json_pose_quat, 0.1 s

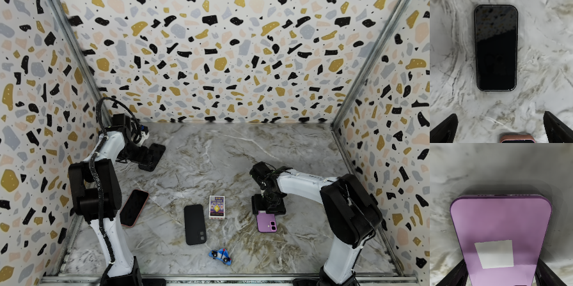R 261 -148 13, -2 -1 -100, -1 -100 1, 71. L 456 353 96, 31 -11 -94, -29 -96 2, 91. Camera -138 62 889, 65 -1 -76, 0 -100 1
{"right": {"position": [0.261, -0.148, 0.013], "rotation": [0.003, 1.000, -0.004, -0.009], "gripper": 0.071}, "left": {"position": [0.456, 0.353, 0.096], "rotation": [0.032, 0.976, -0.142, 0.164], "gripper": 0.091}}

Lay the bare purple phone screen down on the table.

{"right": {"position": [0.261, -0.148, 0.008], "rotation": [0.003, 1.000, -0.005, -0.008], "gripper": 0.086}, "left": {"gripper": 0.093}}
